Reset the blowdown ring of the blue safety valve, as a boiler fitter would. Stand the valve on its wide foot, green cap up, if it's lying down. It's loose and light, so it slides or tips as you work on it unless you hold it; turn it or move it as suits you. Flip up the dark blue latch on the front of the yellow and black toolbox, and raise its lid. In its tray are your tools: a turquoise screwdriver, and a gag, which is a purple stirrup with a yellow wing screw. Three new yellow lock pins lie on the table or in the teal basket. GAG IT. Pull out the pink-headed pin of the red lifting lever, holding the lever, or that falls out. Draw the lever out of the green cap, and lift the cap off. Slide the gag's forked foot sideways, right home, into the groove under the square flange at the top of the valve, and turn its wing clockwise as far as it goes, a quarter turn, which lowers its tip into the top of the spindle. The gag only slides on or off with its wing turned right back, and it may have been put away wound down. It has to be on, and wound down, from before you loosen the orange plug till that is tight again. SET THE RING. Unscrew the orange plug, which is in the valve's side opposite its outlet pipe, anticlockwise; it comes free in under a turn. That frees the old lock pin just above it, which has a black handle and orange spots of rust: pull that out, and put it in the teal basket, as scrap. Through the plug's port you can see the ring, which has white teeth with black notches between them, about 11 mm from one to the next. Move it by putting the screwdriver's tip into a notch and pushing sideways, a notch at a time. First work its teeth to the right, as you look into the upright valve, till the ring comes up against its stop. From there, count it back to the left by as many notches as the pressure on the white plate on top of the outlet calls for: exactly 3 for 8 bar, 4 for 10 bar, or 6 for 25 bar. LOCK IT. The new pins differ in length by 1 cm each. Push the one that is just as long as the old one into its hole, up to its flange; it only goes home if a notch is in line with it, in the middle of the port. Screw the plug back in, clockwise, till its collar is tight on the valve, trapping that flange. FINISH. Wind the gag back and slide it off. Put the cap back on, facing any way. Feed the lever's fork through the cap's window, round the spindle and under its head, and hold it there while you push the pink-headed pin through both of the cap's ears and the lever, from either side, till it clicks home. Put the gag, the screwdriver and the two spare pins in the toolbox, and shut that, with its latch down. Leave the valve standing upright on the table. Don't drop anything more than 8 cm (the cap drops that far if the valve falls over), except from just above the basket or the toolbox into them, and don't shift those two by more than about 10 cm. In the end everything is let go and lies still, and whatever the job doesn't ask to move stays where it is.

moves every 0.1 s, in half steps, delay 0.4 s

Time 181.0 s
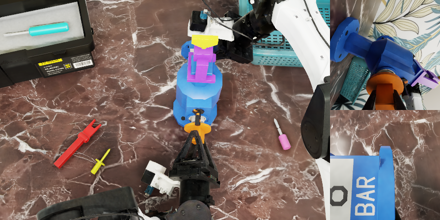C566 R520692368445584503506501600009 L510688319508500600454411504022

R503500507 L475496459498500510490
R504500509 L457498472495504527490
R504500509 L437502495488510548490
R504500509 L435506509483516562490
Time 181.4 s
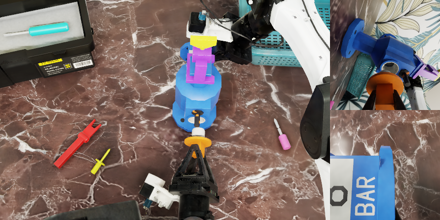C566 R519692367446584501505502600009 L510689312509501600457410505022

R503500507 L438518523476520569490
R501498506 L441534529468524576490
R500500504 L448546530459526580490
L447554528451528582490
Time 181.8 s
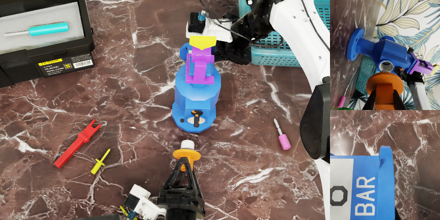C566 R519692367446584501506502600009 L502688307512505599470405509022

L448562530441530580490
L450562529433530577490
L454558529427528569490
L454556524420528563490
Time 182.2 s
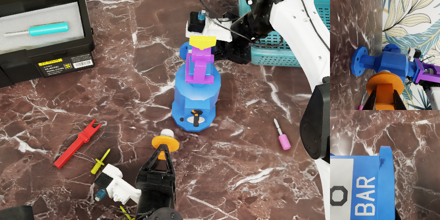C566 R519692367446584502506501600009 L492685312516522596500403522022

L452556521413526555490
L451554519410524548490
L456560519404520540490
L456564515400518533490
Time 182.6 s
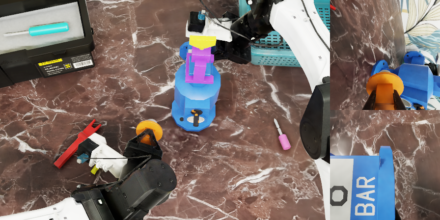C566 R519692367446584502506501600009 L485688321513552584531417546022

L460560515398512523490
L464552513397508517490
L470544501408506511490
L472538487419504508490
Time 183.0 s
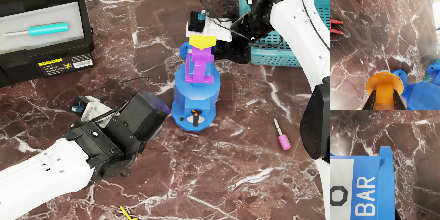C566 R519692367446584502506501600009 L479690331506581558547446570022

L475542461439504507490
L481544456457504508490
L484550459472502507490
L487554473480500505490
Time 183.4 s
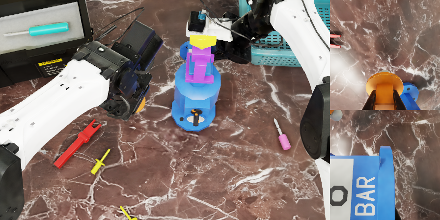C566 R519692367445584502506501600009 L476694343503597522550479584022

L490550478483498506490
L491540486487498504490
L496530491491498504490
L494528492491498504490
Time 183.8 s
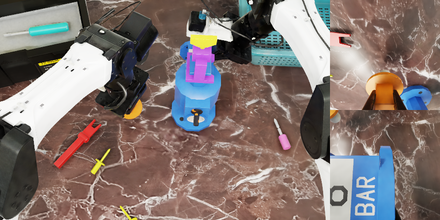C566 R519692368445584502506502600009 L474698340502600507552493585022

L493526490489498505490
L491526491489498505490
L494522492491498504490
L496512495495498503490
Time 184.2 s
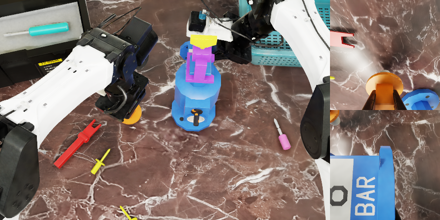C566 R519692368445584502506502600009 L474700338502600504552495585022

L496502497
L496498497
L497498499
hold
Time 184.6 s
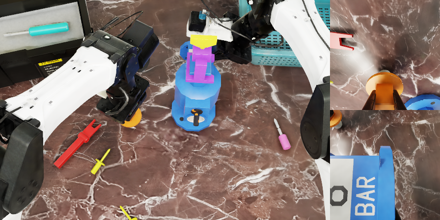C566 R519692368445584502506502600009 L474703338500600502553498585022

hold
hold
hold
hold
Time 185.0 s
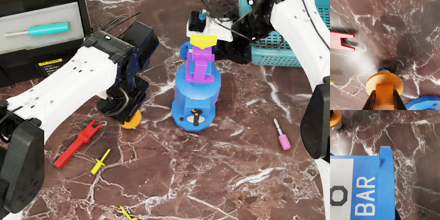C566 R519692368445584502506502600009 L473703337500600501553500585022

hold
hold
R501500502500500500526 L501498502500500500523
R501500502500500500526 L500498500500500500523
R501500502500500500520 L500500500500500500519
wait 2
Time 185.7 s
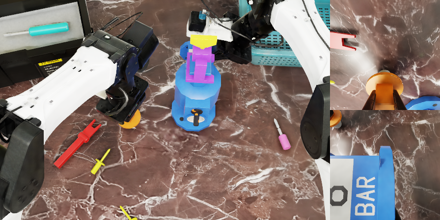C566 R519692368445584502506502600011 L473703337500600500552500585023

hold
hold
hold
R523464498 L499458498
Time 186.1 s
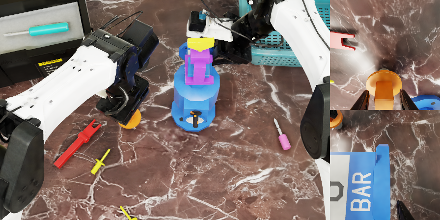C566 R519692367445584502506502600033 L473703338500600501552499585043

R547428497 L498414496
R545430496 L499416498
R537456493 L497440495
R522484476492506502500 L481456489498496501500
R513482472494512505500 L471446496502490499500
R518436464506532513500 L452410515510478493500
R528380471523550520500 L433376528517468489500
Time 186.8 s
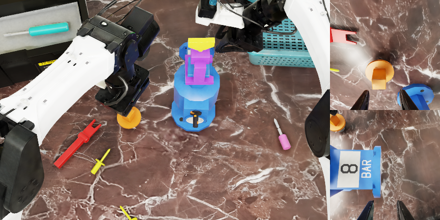C566 R524682370445583507507496600033 L474695339501600502552498585043

R524352471536566525500 L418352533523462487500
R519348480543576530500 L411348532523460487500
R507386477542580531500 L406364526521462488500
R500422478537584531500 L405380524517462489500
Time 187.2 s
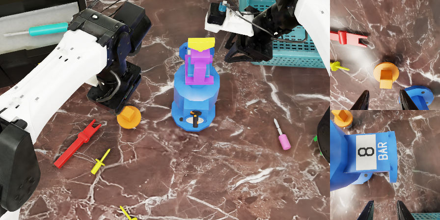C566 R528681362446584504514504599033 L469690340500600499546501589043

R487450473535586532500 L399400529515462490500
R478456468538586533500 L395408540518460491500
R474464464542590535500 L407456561516464492500
R474470464544594536500 L426506580513470494500
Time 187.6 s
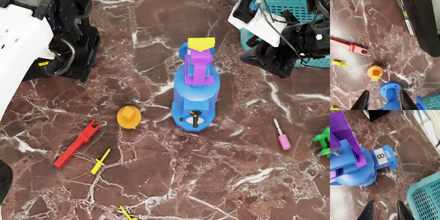C566 R533661350445575537547491588033 L454670348505599512525487596043

R470488457543596539500 L455564600506478495500
R471502454544600541500 L474588617509482496500
R473520453542598540500 L482586629515484495500
R476528454542596540500 L483574635520484495500
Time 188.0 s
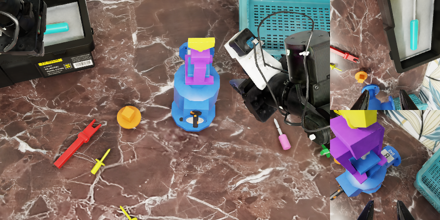C566 R527661336456564563574486566033 L436656356505597524502476597043

R476536454540592541500 L487538602521488497500
R475548448539588539500 L494512561516494497500
R497522470534570534500 L502490523513498498500
R515490495530552530500 L506480517513500498500
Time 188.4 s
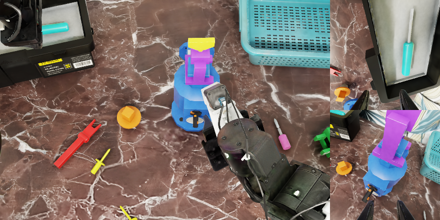C566 R516669321475552582592485537033 L430672370504598522491479597043

R526462512525536528500 L505480515511500499500
R520464513519524520500 L504476513511502499500
R514474511515516513500 L505476511511502499500
R511478508512512510500 L504478509509502500500
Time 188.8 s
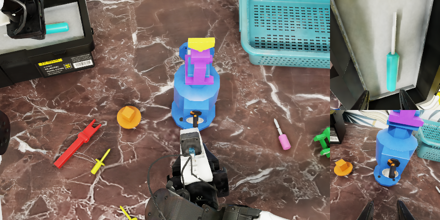C566 R508680311497542591599489508033 L428679379504597525486476596043

R506480508510510506500 L503482505506502499500
R503486505507506505500 L501484502
R500490504504502505500 L502486499
L502488499
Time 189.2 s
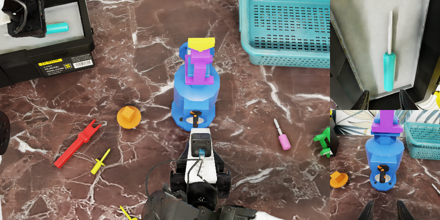C566 R510678312504536593600496498033 L428678380504596527486474595043

L501494497
R499504498
R501504497
R501506497 L498504496
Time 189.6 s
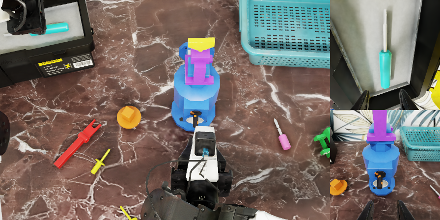C566 R511675313506532594600500494033 L428677381504596529486471595043

R501506497 L498506496
R501506497 L500506496
R501506497 L501504497
R501504497 L501504497
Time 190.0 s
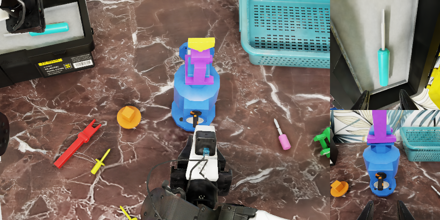C566 R510675313506532595600501493033 L428675381504595530486470595043

L499504498
L500504500
L500504500
L500504500
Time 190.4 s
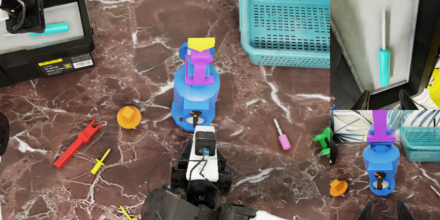C566 R511675313506532595600500494033 L428675381504595530486471595043

L500504500
L500504500
L500504500
R494506519501500502495 L500524509500500500490
R490508534504500503495 L498538514500500500490
R486510545506500504500 L499544521503498501494
R483512535 L500526522
R481512529 L501518524507500501500
R484510526 L498512523509498500500
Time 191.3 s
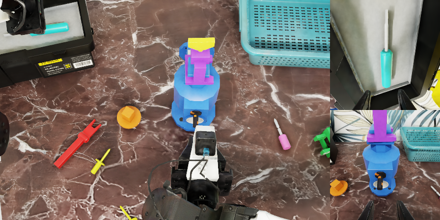C566 R511675314506532595600500494031 L428678380504596528486473595037

R488510526 L499516521506498499500
R490512520 L499518516
R489512519 L501514515
R492514520 L501518515
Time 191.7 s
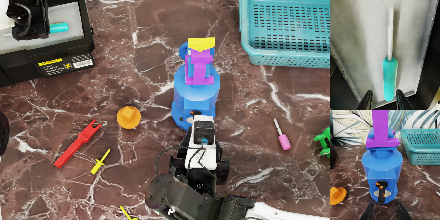C566 R510676319506530595600502493029 L428683382504596527487473595034

R493516521 L502524513
R493516521 L502526513
R492514515 L501524511
R492512511 L501518511
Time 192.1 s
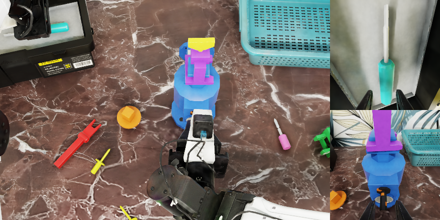C566 R510676322506529595600502494029 L428685383504596529487472595034

R492510506 L500516509
R494512505 L499516507
R494512505 L499516507
R494512505 L501516506
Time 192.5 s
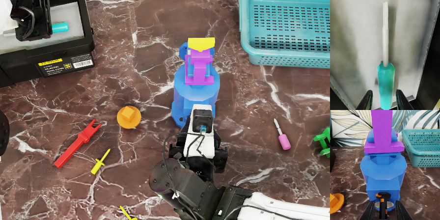C566 R510677324506529595600502494029 L428687384504595529487471595034

R495510504 L500516504
R497504504 L499516503
L499516503
L500516500
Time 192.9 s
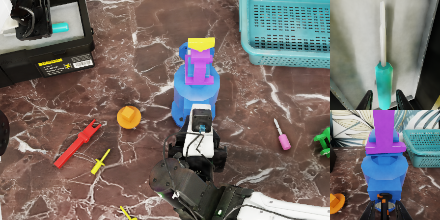C566 R509678325505529595600502494029 L428686384505595530487470595034

L500512500
L500504500
hold
hold
